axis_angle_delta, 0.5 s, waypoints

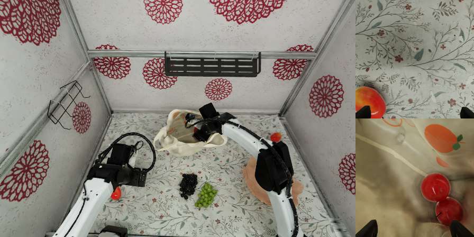R 496 -13 115, 47 28 -84, 81 -52 28, 79. L 233 282 133, 42 -4 -91, -10 -99 0, 93. Camera -96 73 818, 70 3 -71, 4 -100 -1

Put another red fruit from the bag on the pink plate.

right position: 2.1 -0.2 -2.8; rotation: -0.72 -0.36 -0.59 0.7; gripper: 8.0
left position: 0.0 0.0 0.0; rotation: 0.95 0.22 -0.24 0.1; gripper: 9.3
